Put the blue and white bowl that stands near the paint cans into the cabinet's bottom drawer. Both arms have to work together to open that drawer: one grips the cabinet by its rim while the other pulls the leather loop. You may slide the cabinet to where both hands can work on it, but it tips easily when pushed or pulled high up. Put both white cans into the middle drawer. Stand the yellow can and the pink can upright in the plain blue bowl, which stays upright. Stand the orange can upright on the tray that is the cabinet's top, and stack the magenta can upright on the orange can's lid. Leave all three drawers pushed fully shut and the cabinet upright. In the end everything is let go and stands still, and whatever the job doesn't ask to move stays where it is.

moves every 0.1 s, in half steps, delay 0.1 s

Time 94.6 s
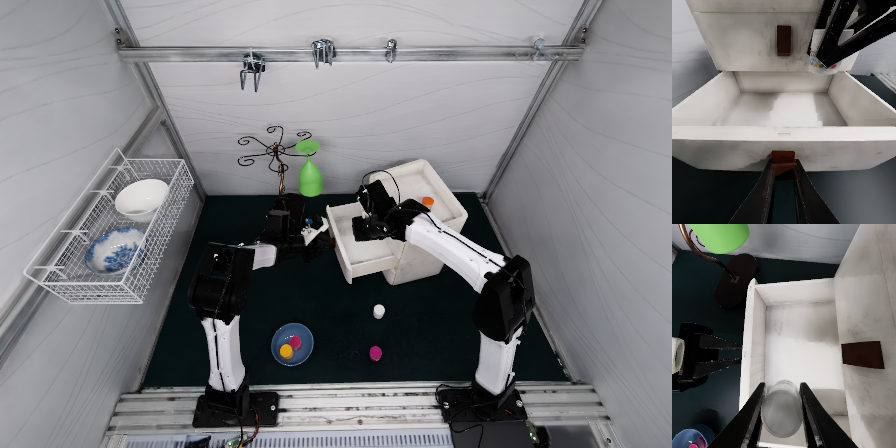C550 R519672389474581553595512528033 L500691391592531525527499404016

L499508503
L499506503
L499506503
L499506503
L499506503
L499506503
L499506503
L499506503
R500520508 L499506503
R499542517 L499506503
R496568526 L499506503
R492586534 L499506503
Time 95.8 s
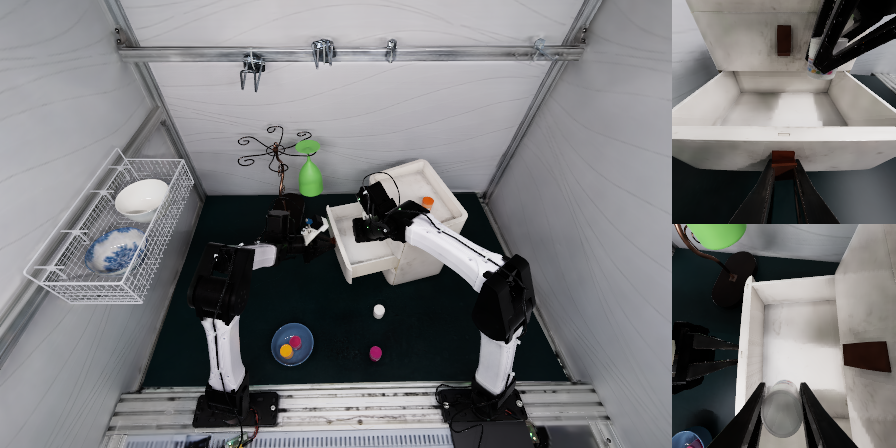C550 R520675390474581552595512528033 L500691391592531525527499404015

R484596536 L499506503
R482602537 L499506503
R482584531 L499506503
R483564526 L499506503
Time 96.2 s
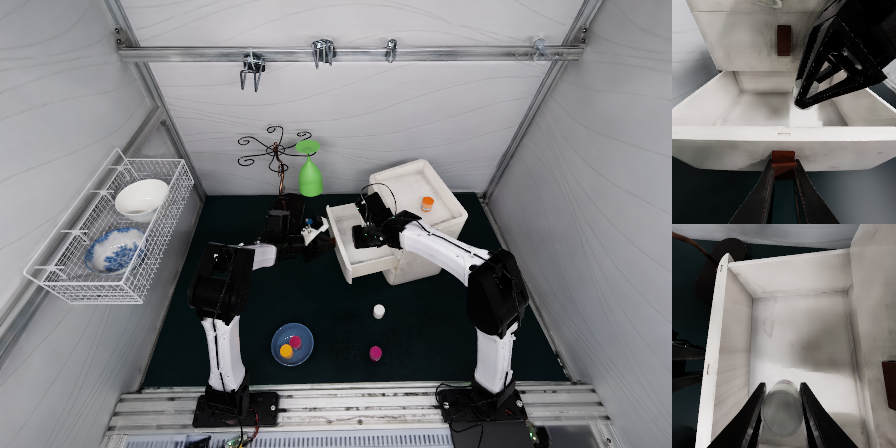C550 R520687393475582552595512528033 L500691391592531525527499404015

R485542519 L499506503
R486532517 L499506503
R491530511 L499506503
R492530509 L499506503
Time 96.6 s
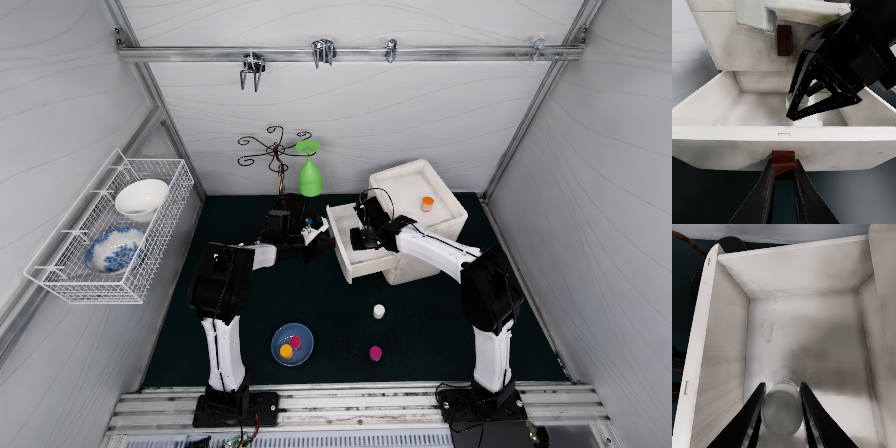C550 R519690395474580553595512528033 L500691391592531525527499404015

R495532506 L499506503
R495532504 L499506503
R497534503 L499506503
R497534503 L499506503
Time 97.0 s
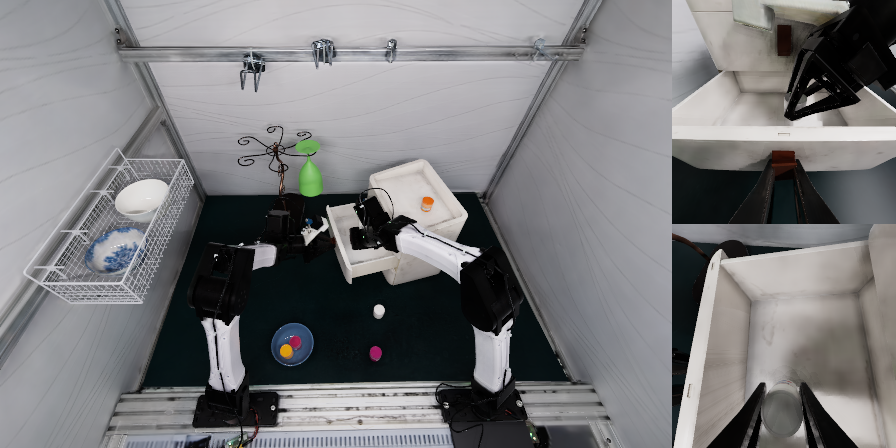C550 R518690396473580554595513529033 L500691391592531526527499404015

R498530501 L499506503
R500518500 L499506503
L499506503
R499496503 L499506503
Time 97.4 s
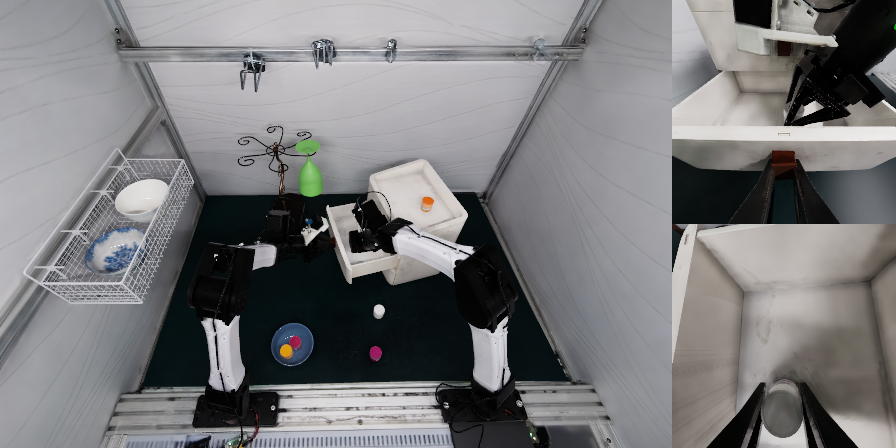C550 R518695396474581552595512528033 L500691391592531526527499404015

R499496503 L499506503
R498496501 L499506503
L499506503
L499506503
L499506503
L499506503
L499506503
L499506503
R500496500500500500514 L499506503
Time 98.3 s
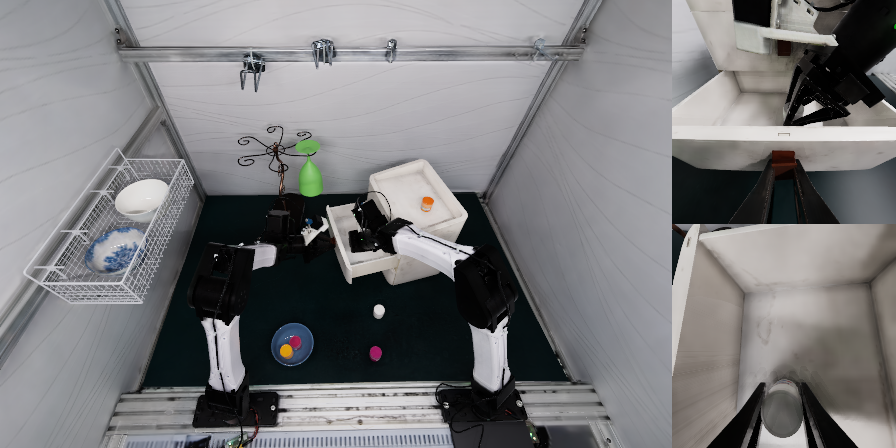C550 R518695396474581552595512528033 L500691391592531526527499404015

R500496500500500500511 L499506503
R500496500500500500506 L499506503
L499506503
L499506503
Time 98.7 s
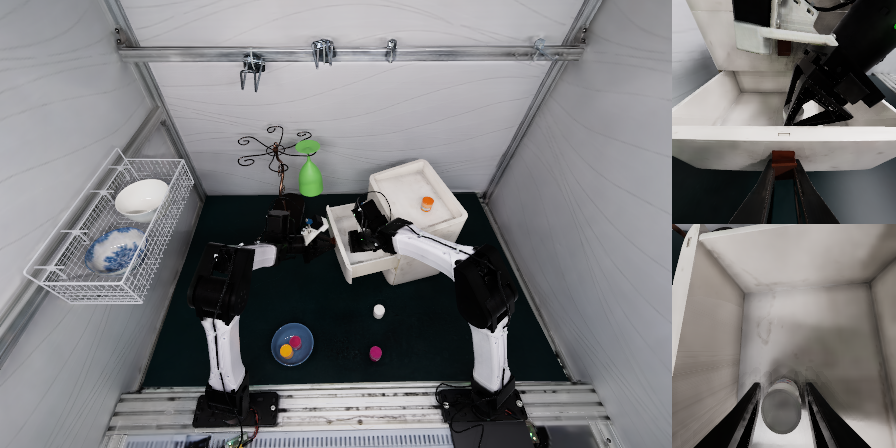C550 R518695396474581552595512528044 L500691391592531526527499404015

L499506503
R503478495 L499506503
R505458490 L499506503
R508430485 L499506503
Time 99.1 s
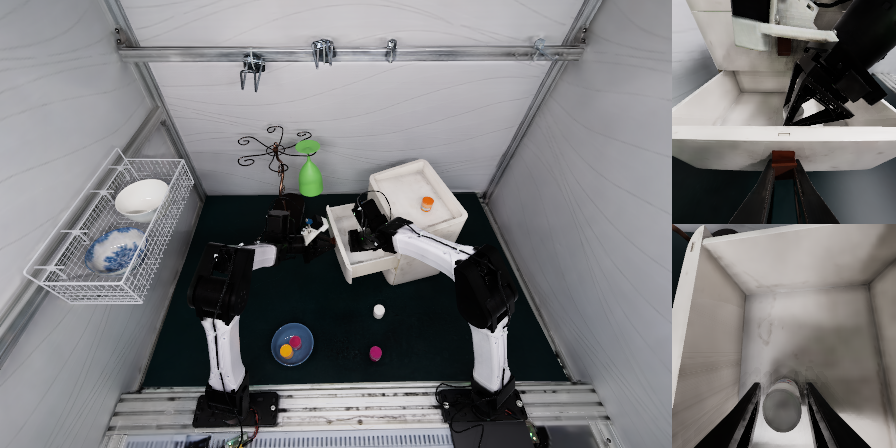C550 R518694396474581552595512528044 L500691391592531526527499404015

R512408479 L499504503
R509398462 L499506503
R508396445 L499506503
R502406405502496499500 L499506503
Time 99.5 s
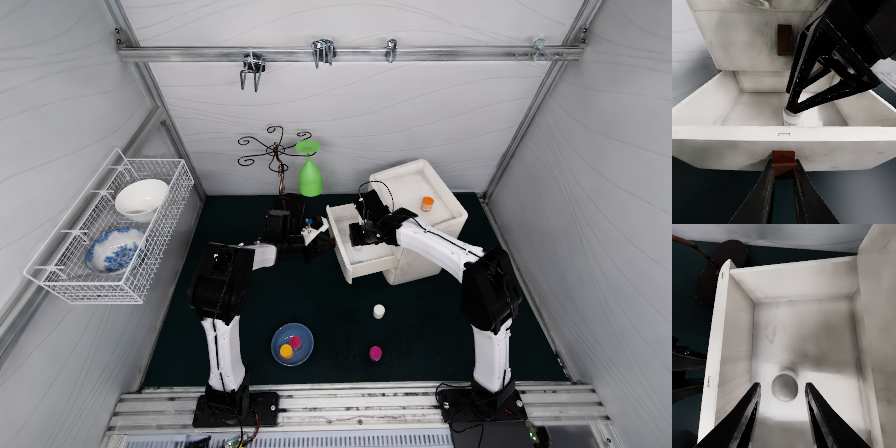C550 R519684394474581552595512529044 L500691391592531526527499404015

R498418373499492496500 L499506503
R511446346497478490507 L499506503
R529476336493466483507 L499506503
R556520344491456478509 L499506503
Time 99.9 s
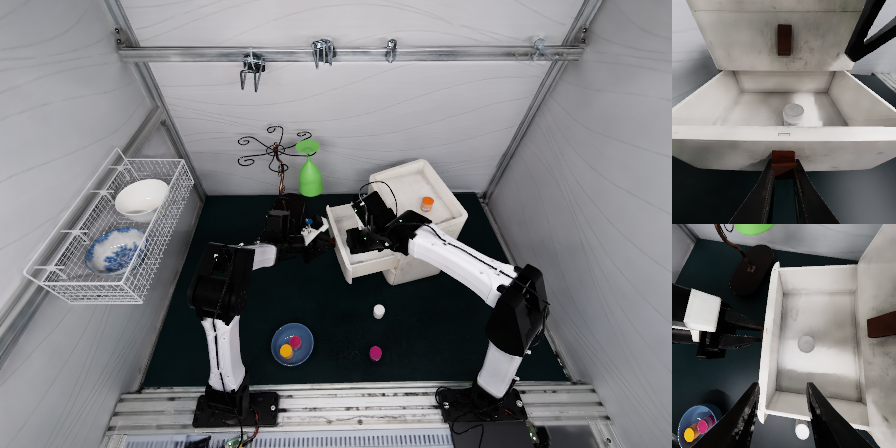C550 R516670376469581550592512538048 L500691391592531526527499404015

R567548353490446474505 L498504501
R577578369488438474506 L498504501
R576592382488432476500 L499506503
R572596408492434482500 L499504503
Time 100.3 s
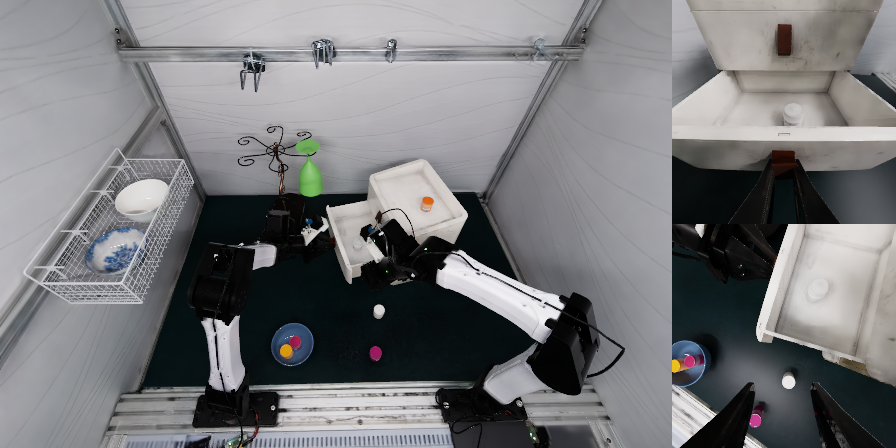C550 R527678353469587537580504559057 L500691391592531526527499404015

R565592434493438485500 L499504503
R541576462498450492500 L499504503
R521564479501458497500 L498504501
R501548489503470503500 L499504503
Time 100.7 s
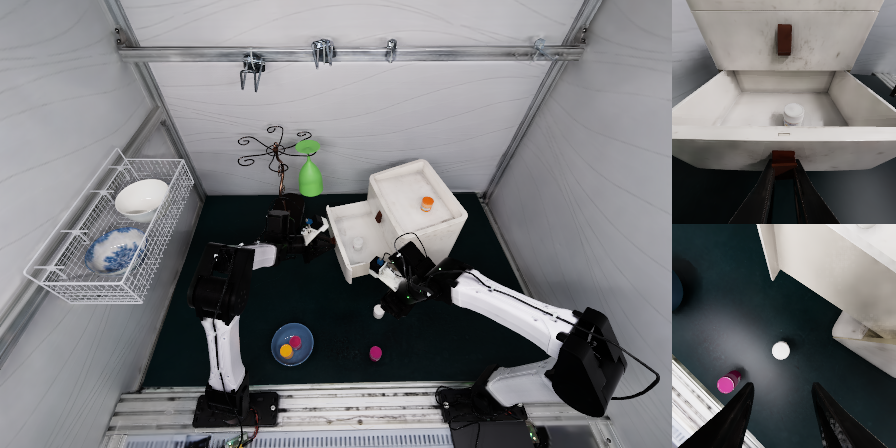C550 R538692344470592524565501576058 L500691391592531526527499404015

R492538496503480503500 L499504503
R489526499504490505500 L499504503
R491524499501494504500 L499504503
R498522492 L499504503
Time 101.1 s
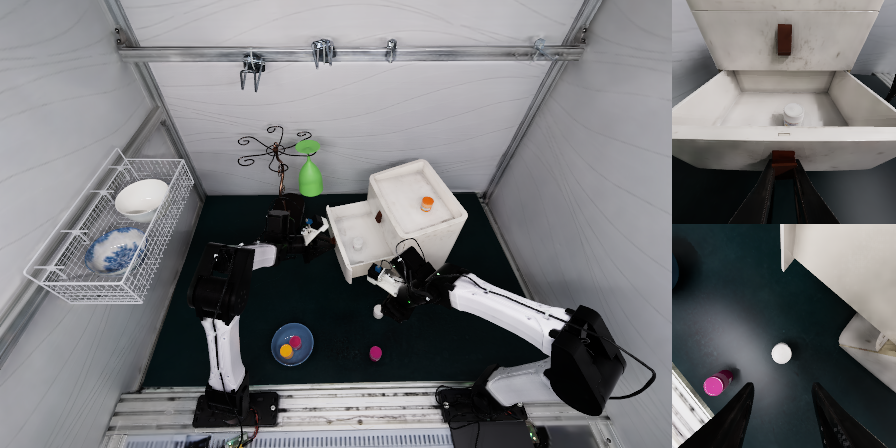C550 R538697343467592523555499583058 L500692391592531526527499404015

R500518492 L499504503
R501516489 L499504503
R503518489494498500500 L499504503
R504518486494498500500 L499504503
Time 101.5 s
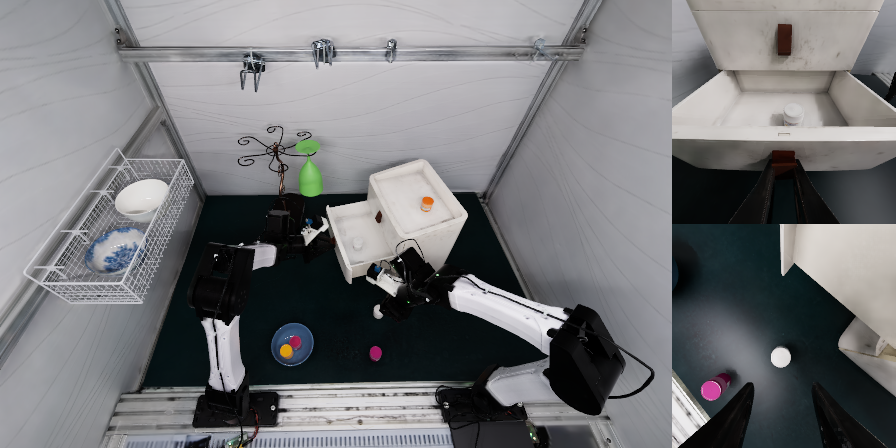C550 R537697344466591524555499583058 L500692391592531526527499404015

R504516486494498500500 L499504503
R503514489 L499504503
R502508493 L501504502
R501504496 L499504503
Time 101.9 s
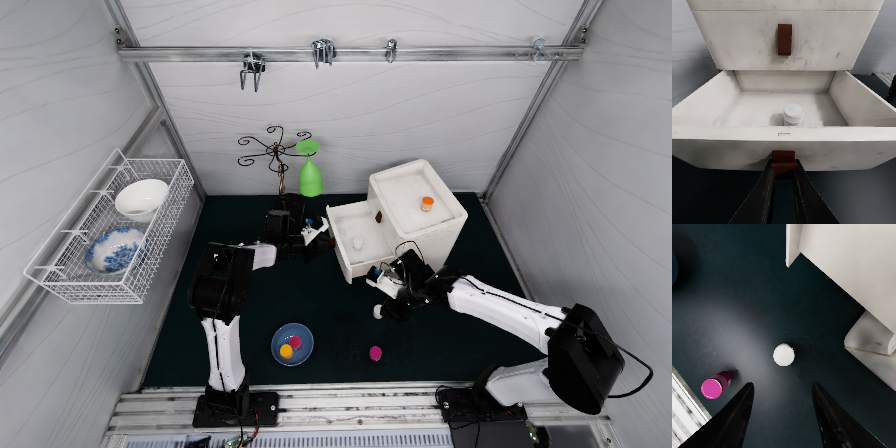C550 R538699343466591521554501584058 L500692391592531526527499404015

L499504503
L498504501
L499504503
L499504503
R493516504 L500504500
R485534507 L499504503
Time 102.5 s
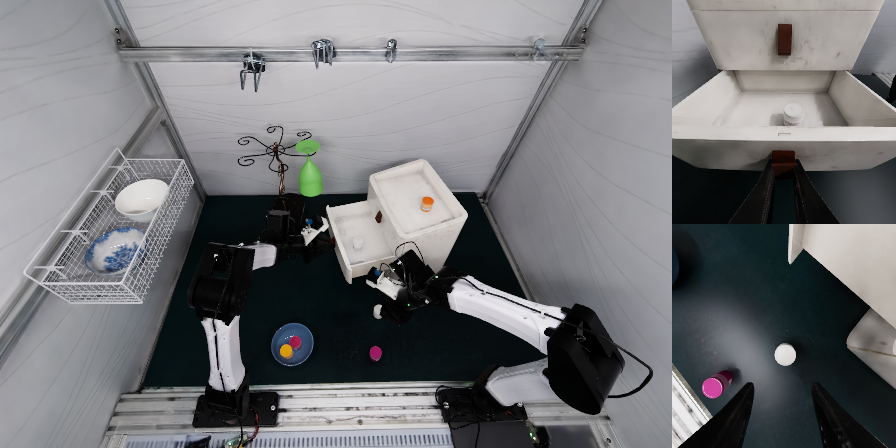C550 R538700342466592521554501584058 L500692391592531526527499404015

R478556509 L499504503
R473564513 L498504501
R469560516 L499504503
R469552522507502502500 L499504503
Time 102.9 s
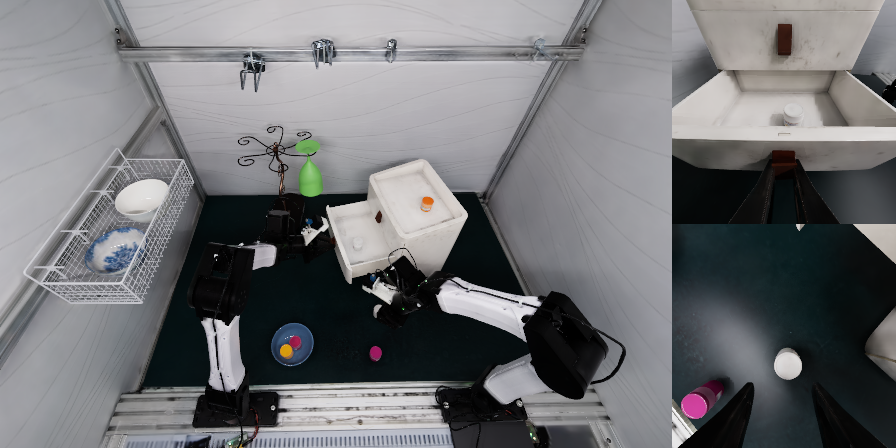C550 R536709342467593518553502585058 L500692391592531526527499404015

R476536522508504504500 L499504503
R479526521507504502500 L498504501
R487514519507504502500 L498504501
R492508513506504500500 L501504502
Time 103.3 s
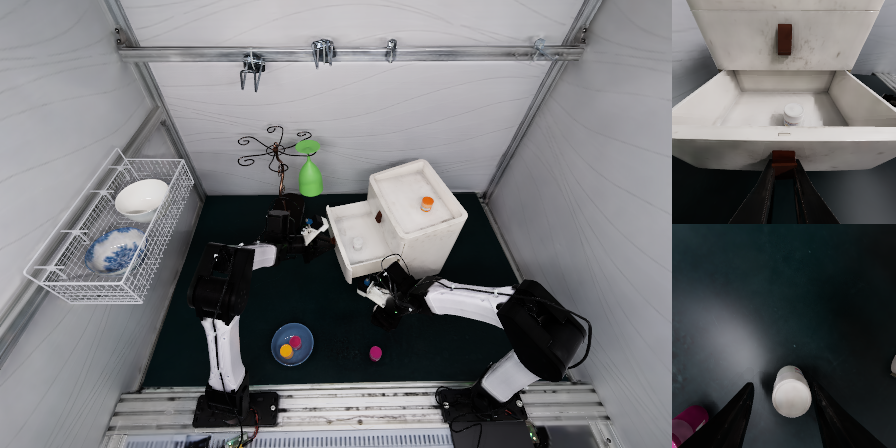C550 R533716344466592518553502585058 L500692391591531526527499404015

R495504510506504500460 L499504503
R498502507504504499460 L499504503
R501502504501504497461 L499504503
R503504501501504497470 L500504500
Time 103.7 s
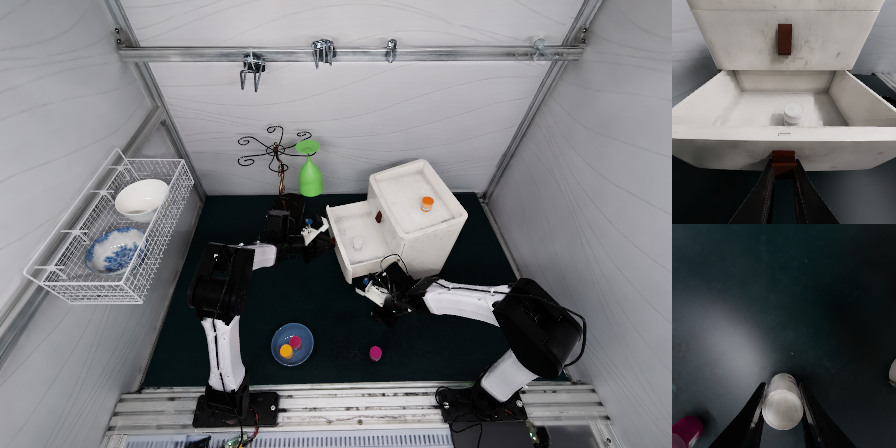C550 R532717346465592520553501585031 L500692391591531526527499404015

R501502502501504497470 L499504503
R501502502501504497470 L499504503
R507478502 L499504503
R511452503500504500490 L501504502
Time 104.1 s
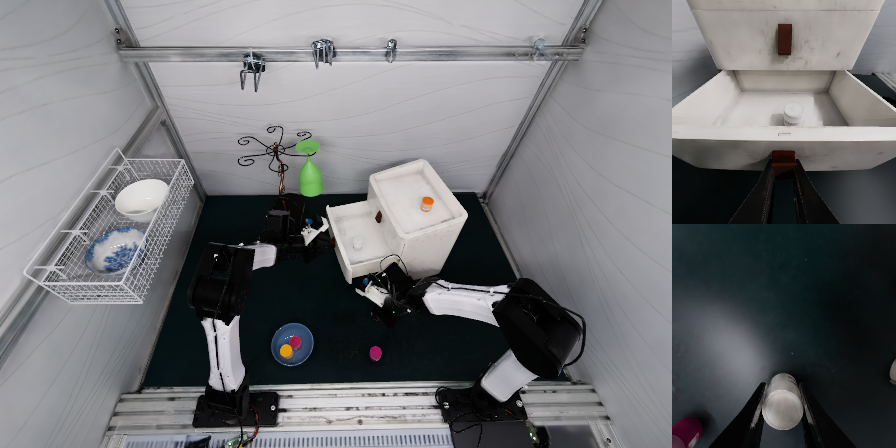C550 R532717345466592521554501584031 L500692391591531526527499404015

R516402497500516500490 L499504503
R516354497503530501490 L499504503
R509320503505540503490 L499504503
R509318501503548501490 L501504502
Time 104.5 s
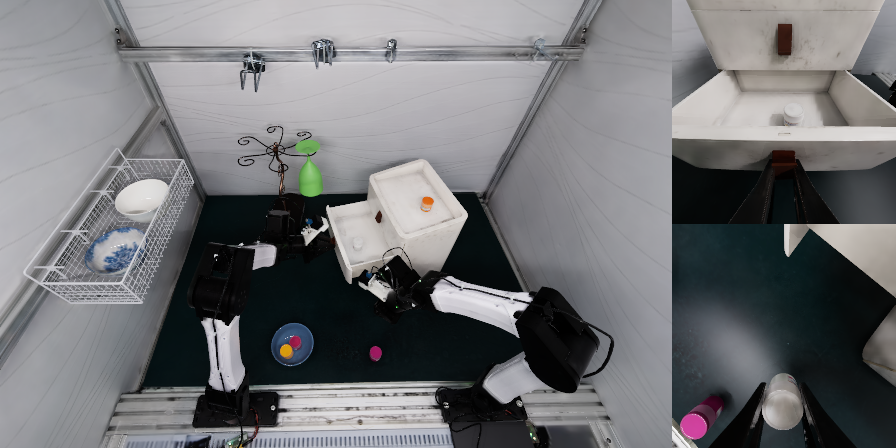C550 R532704345467591524560501580031 L500692391591531526527499404015

R510350513494548495490 L501504502
R513378527491550492490 L500504500
R505412563491550490490 L498504501
R497440591491550490490 L500504500
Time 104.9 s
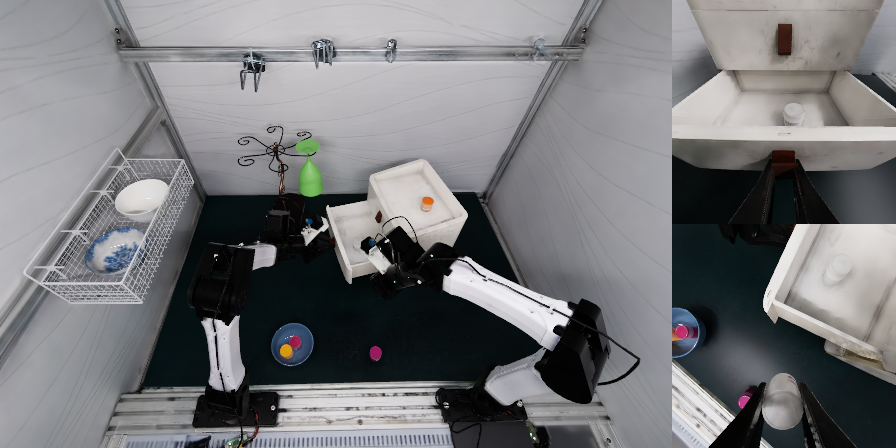C550 R528678351469589533575502566031 L500692391591531526527499404015

R493468618491552490490 L501504502
R492482635493554492490 L500504500
R495494625496550495490 L499504503
R498500609499542496490 L501504502
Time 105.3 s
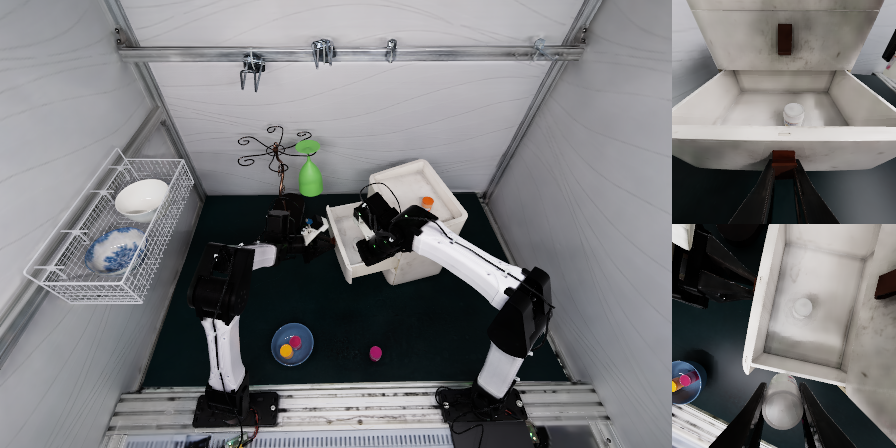C550 R523673371480591535589502546031 L500692391591531526527499404015

R508514573499532496490 L500504500
R510522551501524496490 L500504500
R513544529501516496490 L498504501
R510558526503510497490 L501504502
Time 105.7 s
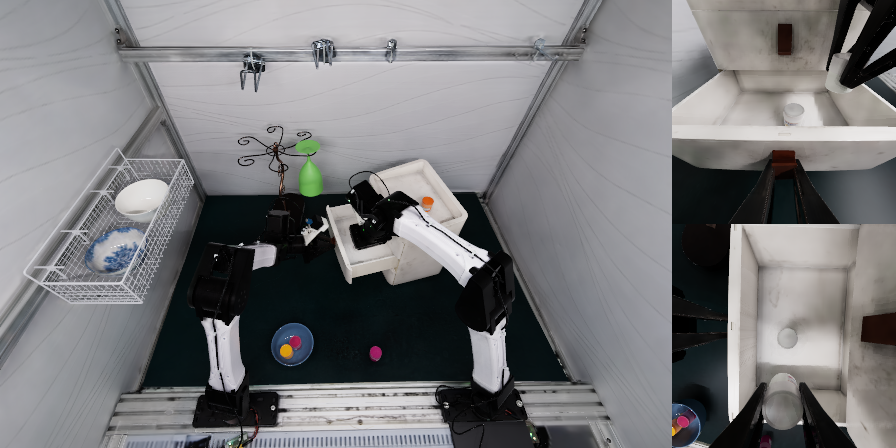C550 R521678383486592536595501532031 L500692391591531526527499404015

R508572527504506499490 L501504502
R505578530506506500490 L501504502
R502558533509504501490 L500504500
R497540532509504503490 L498504501
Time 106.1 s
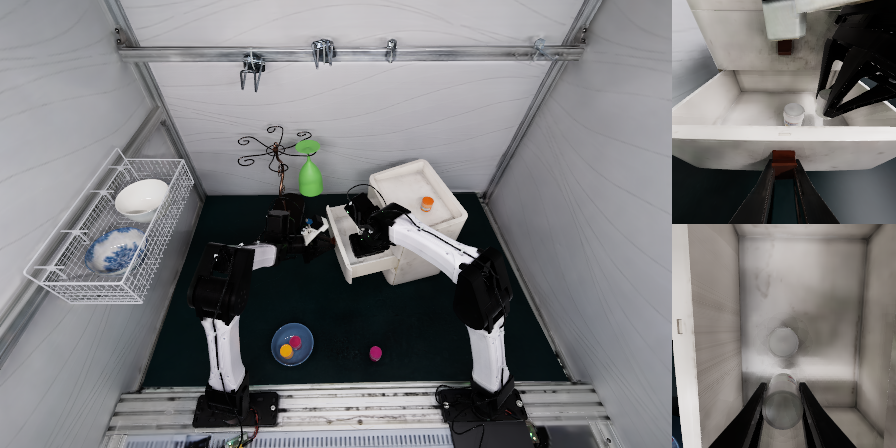C550 R522691383489593534595500530031 L500692391591531526527499404015

R499518530509504503490 L499504503
R501506525509504501490 L500504500
R506502519506504500490 L500504500
R509502516 L501504502
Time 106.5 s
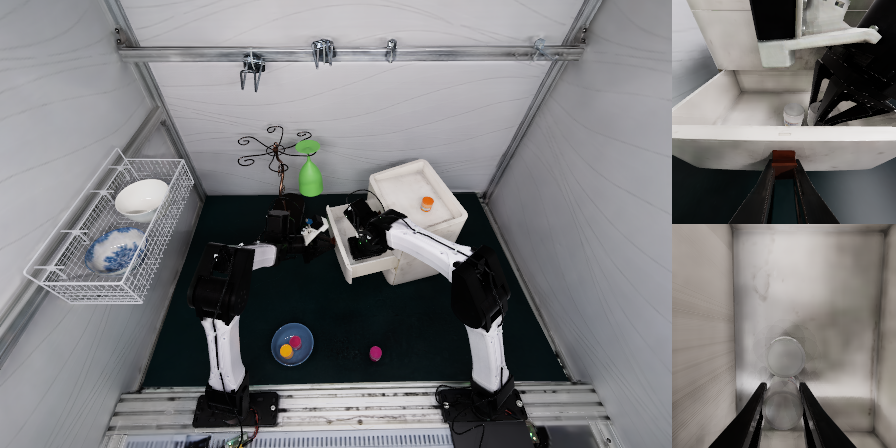C550 R521694385487592536595501530031 L500692391591531526527499404015

R510504513 L500504500
R512504511 L500504500
R512504511 L500504500
R511504509 L500504500
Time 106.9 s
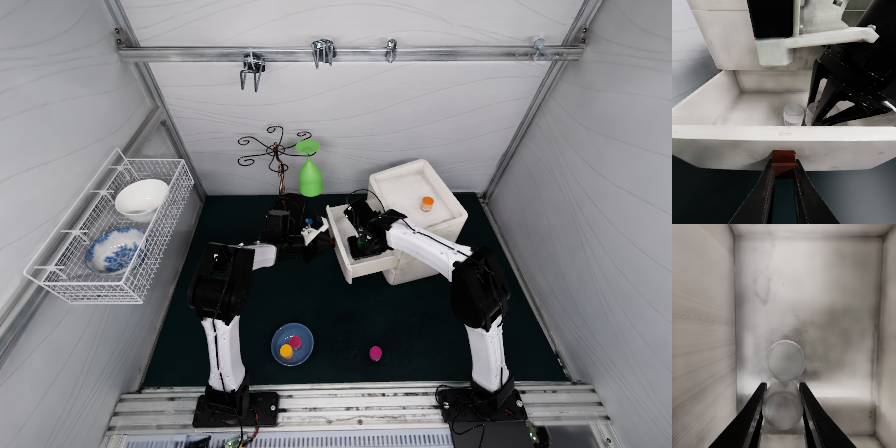C550 R521694386487592537595502530031 L500692391591531526527499404015

R508502506 L500504500
L498504501
L500504500
L500504500
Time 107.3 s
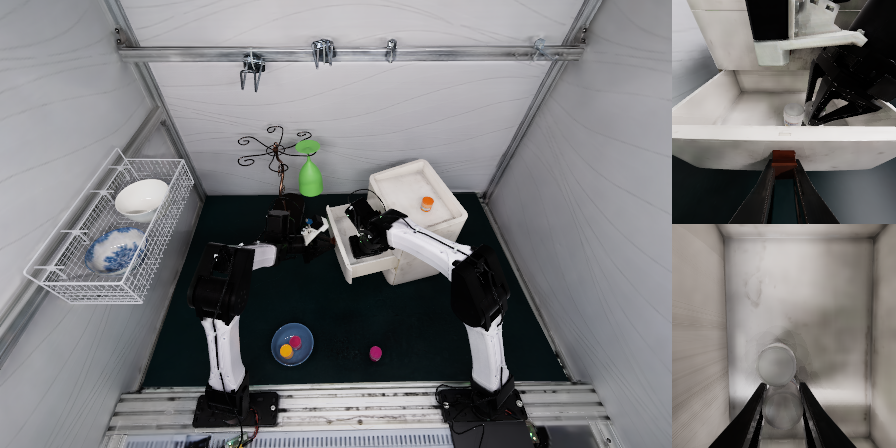C550 R522695387489592538596500529031 L500692391591531526527499404015

L500504500
L500504500
L500504500
R498500501500498500514 L500504500
R498500501500498500513 L500504500
R497500499500498500512 L500504500
L500504500
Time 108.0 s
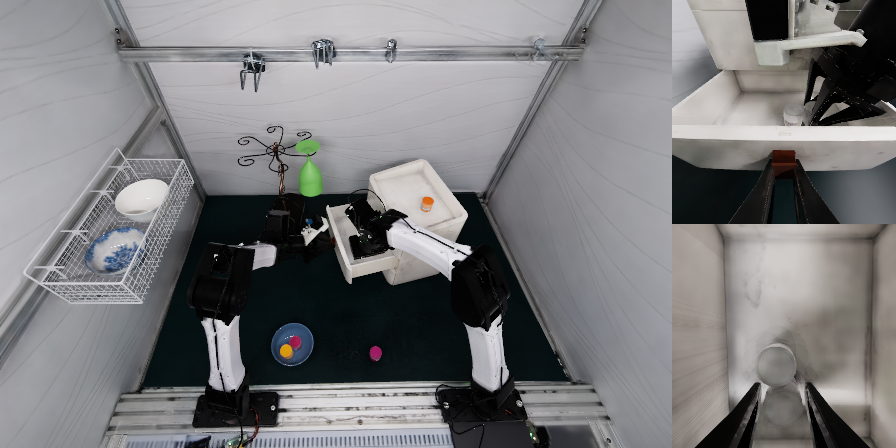C550 R522695387489592538596500529043 L500692391591531526527499404015

L500504500
L500504500
R501476496 L500504500
R502452493 L500504500
R503422489 L500504500
R503396489 L500504500
R497396471501496502500 L500504500
